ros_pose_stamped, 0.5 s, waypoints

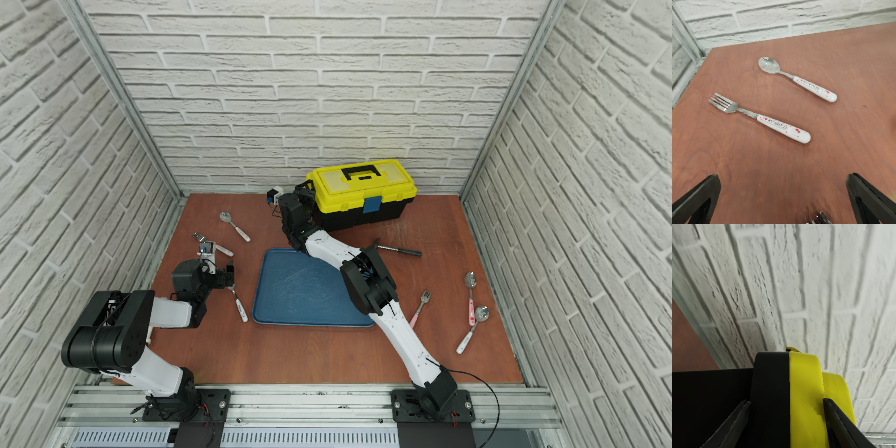R 594 26 183, 97 -21 -9, 6 -15 99, 53. L 380 318 68, 89 6 -46, 0 -99 -13, 90. Camera -121 -58 895, 62 -1 -78, 0 -100 1
right_pose: {position: {x: 0.5945, y: 0.0259, z: 0.1827}, orientation: {x: 0.606, y: 0.425, z: 0.456, w: 0.494}}
right_gripper: {position: 0.0528}
left_pose: {position: {x: 0.3795, y: 0.3182, z: 0.0675}, orientation: {x: -0.853, y: 0.034, z: -0.518, w: 0.057}}
left_gripper: {position: 0.0899}

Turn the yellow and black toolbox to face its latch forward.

right_pose: {position: {x: 0.5934, y: 0.0001, z: 0.1425}, orientation: {x: 0.604, y: 0.396, z: 0.388, w: 0.572}}
right_gripper: {position: 0.0415}
left_pose: {position: {x: 0.3795, y: 0.3182, z: 0.0676}, orientation: {x: -0.852, y: 0.034, z: -0.519, w: 0.057}}
